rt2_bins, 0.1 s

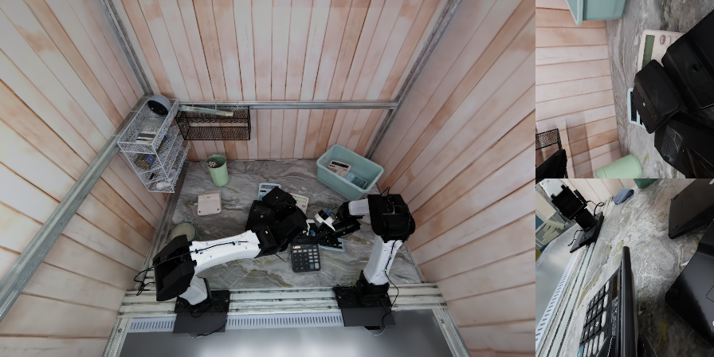R 211 -143 66, -23 93 -28, 83 4 -55, 15. L 268 -26 199, 83 -26 -49, -48 10 -87, 86. Camera -120 66 893, 63 -2 -78, -3 -100 0

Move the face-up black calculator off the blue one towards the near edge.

0 128 128 128 128 128 128 255 128 128 128 128 128 128 0
